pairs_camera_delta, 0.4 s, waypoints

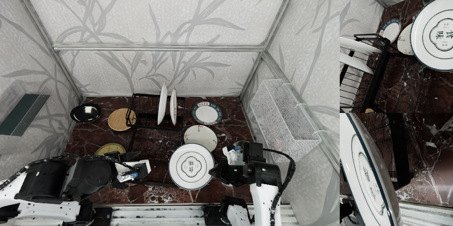R 171 240 680, -58 24 78, 74 56 37, 5. L -101 147 536, 62 -16 76, 24 97 1, 34. Camera 887, 1 -63 -78

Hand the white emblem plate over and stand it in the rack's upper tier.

R: position x=-65 y=-25 z=-19 rotation rx=-0.3 ry=-12.0 rz=+2.5 grip=-5 | L: position x=-30 y=+43 z=-1 rotation rx=+12.4 ry=-10.4 rz=+18.4 grip=+1
